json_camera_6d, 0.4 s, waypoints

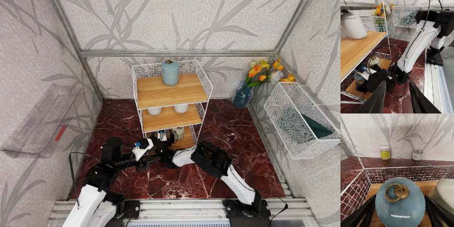R -52 116 955, -9 -63 78, 100 -7 5, 95. L -66 174 672, 85 -8 51, 41 71 -58, 48. Camera 880, 1 -63 -77
{"right": {"position": [-0.052, 0.116, 0.955], "rotation": [-0.024, -0.777, -0.629, 0.996, -0.075, 0.055], "gripper": 0.095}, "left": {"position": [-0.066, 0.174, 0.672], "rotation": [0.318, -0.704, -0.635, 0.411, 0.706, -0.577], "gripper": 0.048}}

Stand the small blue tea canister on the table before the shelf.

{"right": {"position": [-0.052, 0.116, 0.955], "rotation": [-0.024, -0.776, -0.631, 0.996, -0.076, 0.055], "gripper": 0.062}, "left": {"position": [-0.066, 0.174, 0.672], "rotation": [0.318, -0.704, -0.635, 0.411, 0.706, -0.577], "gripper": 0.048}}
